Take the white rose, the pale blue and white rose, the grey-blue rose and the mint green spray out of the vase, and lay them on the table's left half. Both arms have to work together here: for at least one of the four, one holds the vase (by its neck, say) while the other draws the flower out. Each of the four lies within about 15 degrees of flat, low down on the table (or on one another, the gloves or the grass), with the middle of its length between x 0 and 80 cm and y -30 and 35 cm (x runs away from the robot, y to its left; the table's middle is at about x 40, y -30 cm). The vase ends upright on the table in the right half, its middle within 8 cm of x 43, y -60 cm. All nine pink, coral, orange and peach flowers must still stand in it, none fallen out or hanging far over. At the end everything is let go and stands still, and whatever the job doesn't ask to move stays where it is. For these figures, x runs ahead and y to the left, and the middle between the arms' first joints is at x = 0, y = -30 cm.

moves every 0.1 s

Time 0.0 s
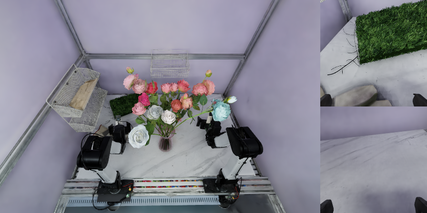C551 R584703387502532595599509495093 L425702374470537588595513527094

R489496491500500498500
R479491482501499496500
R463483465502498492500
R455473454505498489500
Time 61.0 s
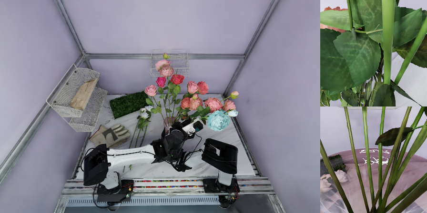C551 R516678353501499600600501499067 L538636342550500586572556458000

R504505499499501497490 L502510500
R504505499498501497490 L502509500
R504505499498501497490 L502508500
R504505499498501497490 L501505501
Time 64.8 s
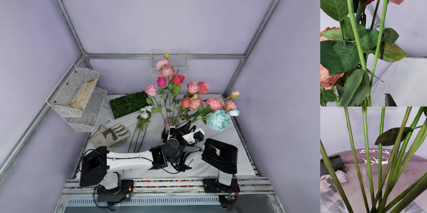C551 R516678353501500600600502499067 L540635333559492580568558456029

R503505499499500496490 L519489517501502498500
R503505499498500496490 L518491517
R503505499498500496490 L517495518501501499500
R503505499499501496490 L513499513
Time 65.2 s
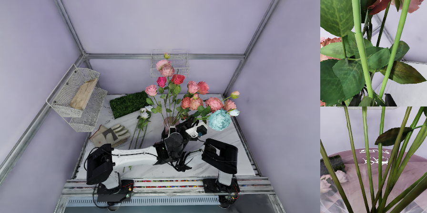C551 R516678353501500600600502499067 L543632338558490581570557457029

R503505499498501496490 L510501507
R503505499498500496490 L507500500500502500471
R503505499498500496490 L504498498500502500471
R503505499499501496490 L504499498500501500487
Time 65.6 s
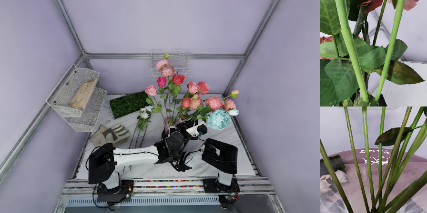C551 R516678353501500600600502499067 L544632339558490581570557457011

R503505499498501496490 L503499499500501500489
R503505499498500496490 L503499500500501500490
R503505499498500496490 L503499501500501500490
R503505499499501496490 L503499501
R503505499498501496490 L502499501
R503505499498500496490 L503499500
R503505499498500496490 L503499500
R503505499499500496490 L503499500
R503505499499501496490 L503499500
R503505499498501496490 L503499500
R503505499498500496490 L502499500
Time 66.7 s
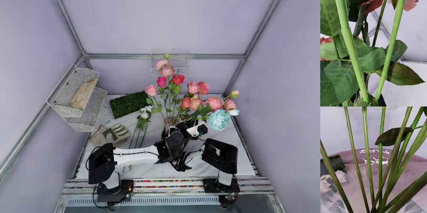C551 R516678353501500600600502499067 L544632339559490580569558457011

R503505499499500496490 L502499499
R503505499499500496490 L502499499
R503505499498500496490
R502505499498500496490 L501488494503500498490
R502505499498500496490 L500477489506500497490
R502505499498500496490 L499465485507500495490
R502505499498500496490 L498456482507499493490
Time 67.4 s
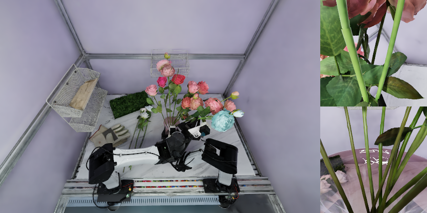C551 R516678353502499600600502498067 L546629337560488579569559458011

R502505499498500496490 L494451484505498492490
R502505499498500496490 L491447486504497492490
R502505499498500496490 L489444487502496493490
R502505499498500496490 L489443486502496495490
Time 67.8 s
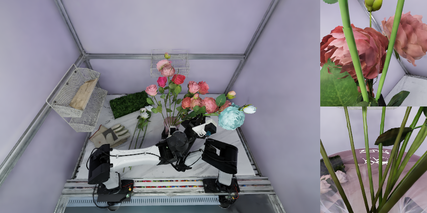C551 R516678353502499600600502498067 L547615333559480578572557460011

R502505499498500496490 L490441484502496497490
R502505499498500496490 L491442484502496499490
R502505499498500496490 L493443483502496500490
R502505499498500496490 L496446482502495502490
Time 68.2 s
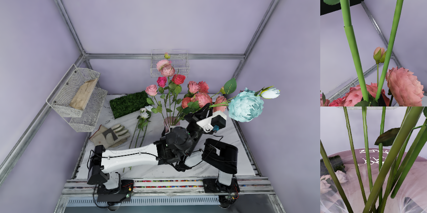C551 R516678353502499600600502498067 L546592326557472577577551462010

R502505499498500496490 L502454481502495505490
R502505499498500496490 L507463480501495508490
R502505499498500496490 L512469480501495511490
R502505499498500496490 L514471480501495512490
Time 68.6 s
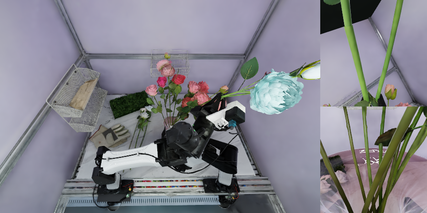C551 R516678353502499600600502498067 L548568317555465576580548464010

R502505499498500496490 L510466481501496505490
R502505499498500496490 L505461482500498498490
R502505499498500496490 L503479490
R502505499498500496490 L504499497499497504490
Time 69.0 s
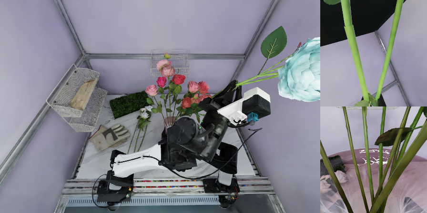C551 R516678353502499600600502498067 L547552311552458574584539464010

R502505499498500496490 L508516502498496510490
R502505499498500496490 L510518503498496510490
R502505499498500496490 L509517503499497509490
R502505499498500496490 L508515502499497508490
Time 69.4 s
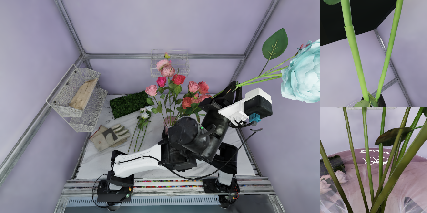C551 R516678353502499600600502498067 L549554311553460575583543465010

R502505499498500496490 L506513502499497507490
R502505499498500496490 L501506501499498504490
R502505499498500496490 L499502501
R502505499498500496490
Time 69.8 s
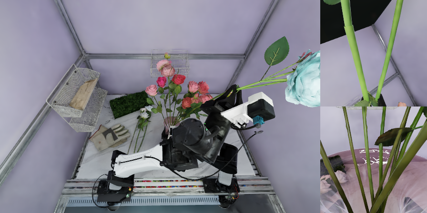C551 R516678353502499600600502498067 L550556312553464577582547466010

R502505499498500496490
R502505499498500496490 L499498499
R502505499498500496490 L498498499
R502505499498500496490 L498498499
R502505499498500496490 L498498500
R502505499498500496490 L499498500
R502505499498500496490 L498498500
R502505499498500496490 L498498500
R502505499498500496490 L487493494500503500490
R502505499498500496490 L476488488500505502490
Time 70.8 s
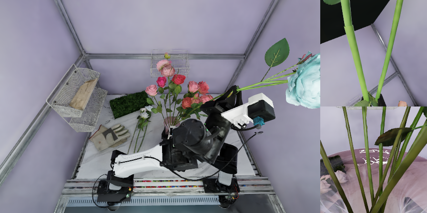C551 R516678353502500600600502498067 L550557311554465577580549466010

R502505499498500496490 L452483481498510504490
R502505499498500496490 L431477476497514504490
R502505499498500496490 L422490481493517506490
R502505499498500496490 L424506487490517508490
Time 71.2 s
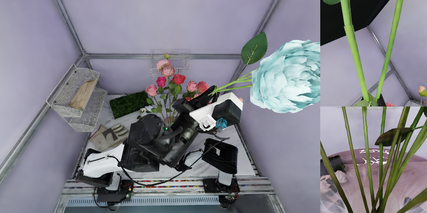C551 R516678353502499600600502498067 L528551305564470571573551455010

R502496499498500496490 L448540498484515513490
R502486499498500496490 L474568503479514519490
R510479503499500496490 L501590512474509522490
R518472507500500497490 L514601520469504523490
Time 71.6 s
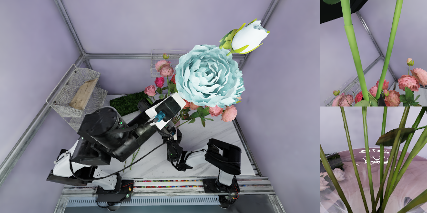C551 R518678353502503600600498498067 L512564307574491567562549439010

R532473515 L515601524466499519490
R540474520502498501490 L509595526465495515490
R543474522503496503490 L500587524465491510490
R540475522504494504490 L494580523465488508490
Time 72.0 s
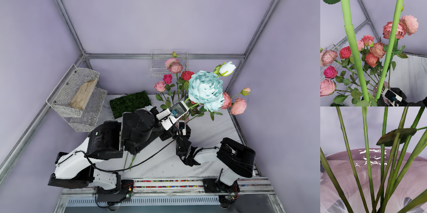C551 R534678360508506599600494492067 L513592316567526569558539428010

R536475522505492504490 L489578521466485506490
R533475522506491504490 L486577520467483506490
R532475522506490503490 L486582517469481507490
R531475522507490503490 L485582515470480507490
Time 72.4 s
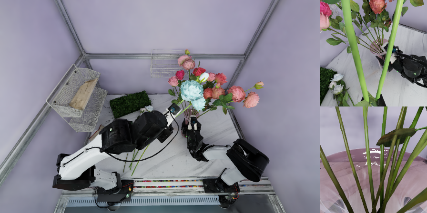C551 R551678368509508599600496492067 L509617323551554567567523430010

R531476522507490502490 L489583513474480508490
R531476522507490501490 L493583514478481508490
R530476521507489501490 L500579523481482509490
R530476521507489500490 L506575535483481509490
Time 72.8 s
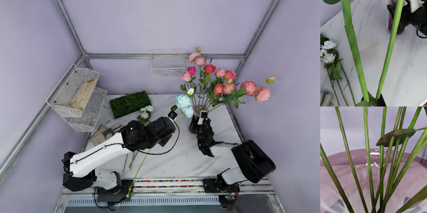C551 R567678377508509599600499492067 L505643328531574559577518438010

R528477520507489499490 L511565549485481507491
R526477520507489498490 L512559556486482506491
R518479518507489498490 L510553562488483504490
R512481518507490497490 L508547565490484502491
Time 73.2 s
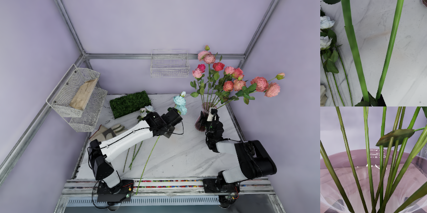C551 R581678382507509599600502493067 L506665345510586549585518451010

R500486512507490497490 L504542566492486500491
R492492507507491496490 L500541567492487500491
R488497503506492496490 L494544565492488500491
R487502501505493496490 L490548563492488500490
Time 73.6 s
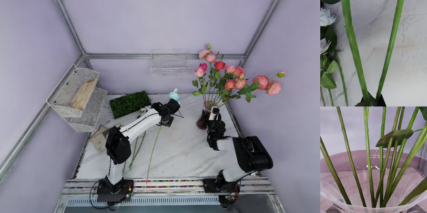C551 R583678385505505600600503495067 L505681366501591541592516464010

R488506499503493496490 L483553558491489500491
R489510498502493496490 L480555555491490500491
R488509499500493497490 L478555549492491500491
R488508499498494497490 L478553543493492500491
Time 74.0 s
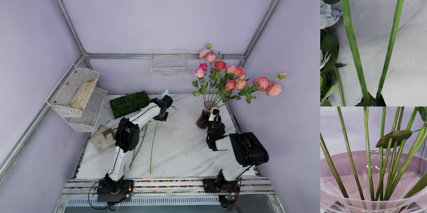C551 R583678385505499600600503495067 L497699382495595531596513474010

R488508498497494497490 L482546532495494500491
R488509498497494497490 L486539526497496499491
R488509498496493497490 L491530518498497499491
R488508499496493497490 L494525514
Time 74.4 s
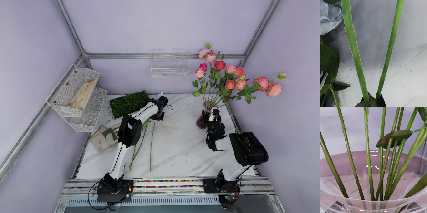C551 R583678385504498600600502496067 L492710389494596526597512478010

R489508499496494497490 L497519509
R490508499496495498490 L497514506
R492508499496496499490 L497510506500499501527
R495508499496498500490 L496509506500499501527
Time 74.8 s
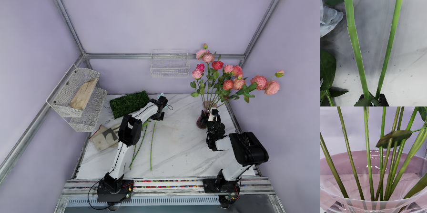C551 R582678385502499600600499498067 L493711389496596526597510478025

R496508499496498500490 L495509505500499502520
R497508499497498500490 L495510503
R497508499497498500490 L494510503
R497507499497498500490 L494510502
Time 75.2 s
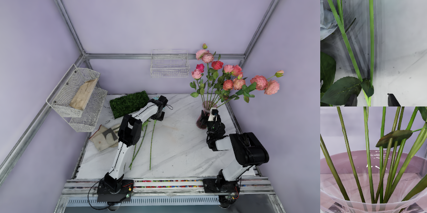C551 R582678385501499600600499499067 L493711390496596527597510478036

R497507499 L494510502498499502500
R497507499 L494509502
R497508499 L495506502
R497507500 L497501502
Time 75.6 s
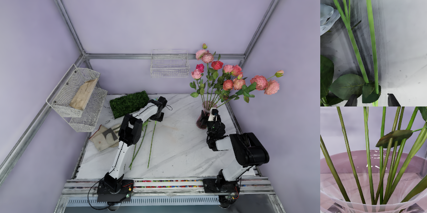C551 R581678385501500600600499499067 L491714390495597525597511478036

R497507499 L499497501
R497507499 L500497501
R497507500
R497507500
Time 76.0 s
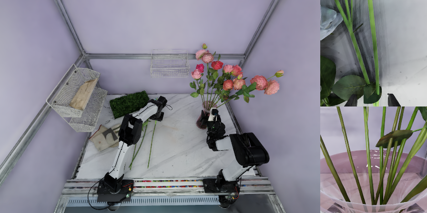C551 R581678385501500600600499499067 L492714391495596526597511479036

R497507500
R497507500
R497507500
R497507500
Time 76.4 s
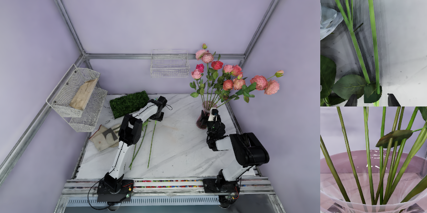C551 R581678385501500600600499499067 L491714391495597525597511479036

R497507500498499501527 L501486495
R497507500498499501527 L501471491
R497507500498499501524 L489451481501497500512
R500476503510501502500 L477434473502495500512
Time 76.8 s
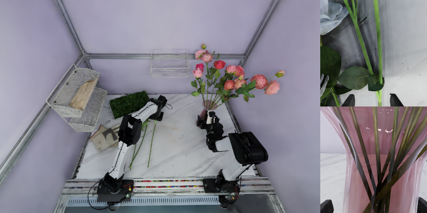C551 R580691383498517598600498502093 L490709388493597523597512479044

R502461492513502502500 L459427464503491499526
R502453478514502502500 L445432458503489499520
R502451462513502502500 L435447456501487500528
R503449455512502502500 L433457458499486500519
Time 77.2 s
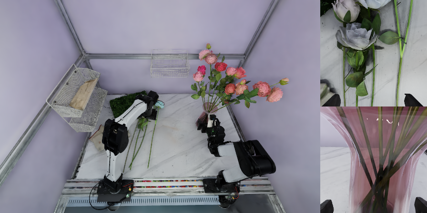C551 R579689374496521598600499504093 L474687377492596526599512489079

R504453458510503501500 L447467465499488500519
R506461462508504501500 L459473469499491500510
R507472477507504501500 L477485478499495500506
R507481490506505501500 L489493485498497500500
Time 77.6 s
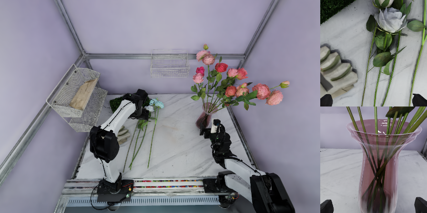C551 R579683362495521598600499505093 L461679370489596525599512497093

R507483500507505501500 L496499491
R506476503511504501500 L498500493
R506468505514504501500 L499499495
R506465506515504502500 L499499495
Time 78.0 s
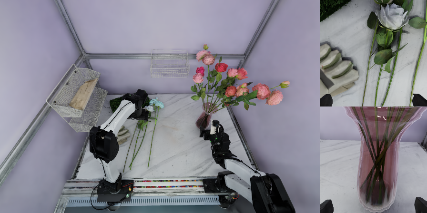C551 R579687361497527596600498504093 L461679369489596524599512497093

R505464506516504502500 L499499495
R504464506516503502500 L499499496
R502466505515502502500 L500497498
R500471504513500502500 L501497499
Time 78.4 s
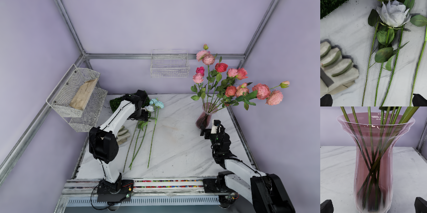C551 R581684361500521598600498501093 L461679368489597524599512498093

R499476503510500501500 L501498500
R499483503507499501500
R499489502505499501500
R499493502
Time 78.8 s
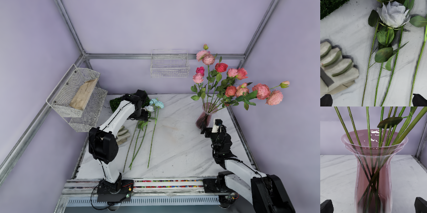C551 R581679362500514599600499500093 L461679368489596524599512498093

R499497501
hold
R499503500
R499503500
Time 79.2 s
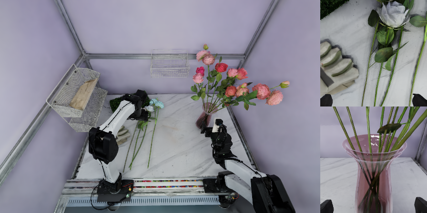C551 R581678362500512599600500500093 L461679368489596524599512498093

R499503500
R500503500
R500503500
R500503500
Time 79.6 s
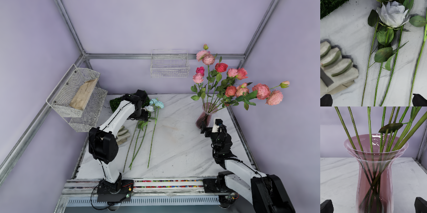C551 R580678362499512599600500501093 L461679368489596524599512498093

R500503500
R500503500
hold
hold
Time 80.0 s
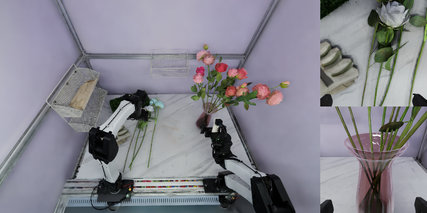C551 R580678362499512599600500501093 L461679368489596524599512498093

hold
hold
hold
hold
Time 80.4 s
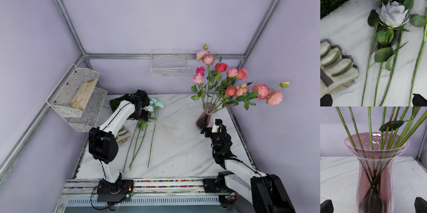C551 R580678362499513599600500501093 L461679368489596524599512498093

hold
hold
hold
hold
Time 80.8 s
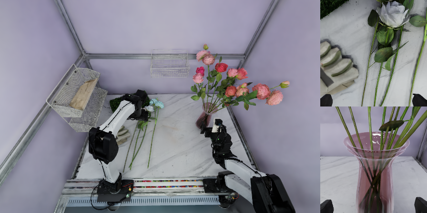C551 R580678362499513599600500501093 L461679368489596524599512498093

hold
hold
hold
hold
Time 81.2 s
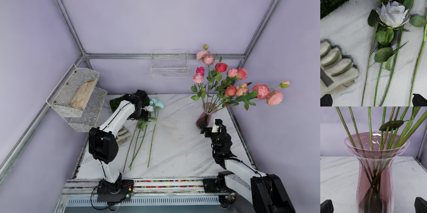C551 R580678362499513599600500501093 L461679368489596524599512498093

done
